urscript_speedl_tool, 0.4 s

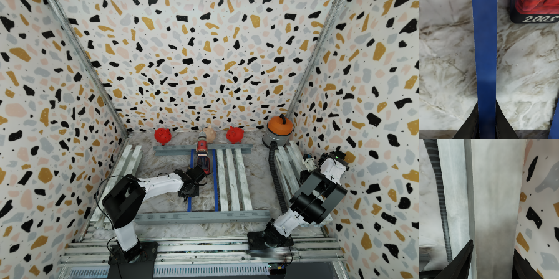R 490 777 409, 3 97 25, 100 -3 2, 52. L -110 862 386, -1 97 25, 100 0 2, 16. Camera 891, -1 74 67, 100 1 0

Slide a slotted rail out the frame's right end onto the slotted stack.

speedl(in_tool([0.030, 0.006, -0.138, -0.04, 0.04, 0.03]), a=5) # right
rq_move(113) # right
speedl(in_tool([-0.001, 0.000, 0.000, 0.00, 0.00, 0.00]), a=5) # left
rq_move(255) # left
